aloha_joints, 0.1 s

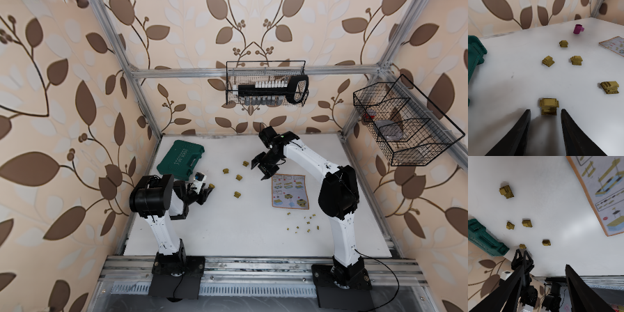R joints 33 124 114 -66 -19 78, 370 1 139, 1 40 -92, -68 -67 -30, 61. L joints 6 108 20 52 34 20, 351 248 25, 74 -49 -47, -54 -84 3, 46. Camera -135 51 881, 63 7 -78, 7 -100 -4
[0.105, 1.884, 0.343, 0.907, 0.602, 0.357, 0.49, 0.571, 2.167, 1.982, -1.145, -0.329, 1.365, 0.65]

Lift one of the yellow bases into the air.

[0.109, 1.930, 0.354, 0.959, 0.637, 0.377, 0.48, 0.571, 2.167, 1.982, -1.145, -0.329, 1.365, 0.64]
